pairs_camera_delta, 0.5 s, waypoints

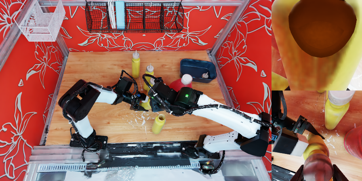R 97 60 739, -26 6 97, 96 -14 26, 43. L 67 89 858, 90 40 19, -31 87 -38, 49. Camera 871, 1 -51 -86

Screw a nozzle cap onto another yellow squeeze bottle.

R: position x=-4 y=-5 z=-6 rotation rx=-6.0 ry=+7.3 rz=+27.4 grip=-2 | L: position x=+0 y=+0 z=+0 rotation rx=-0.4 ry=+0.1 rz=+0.0 grip=-3
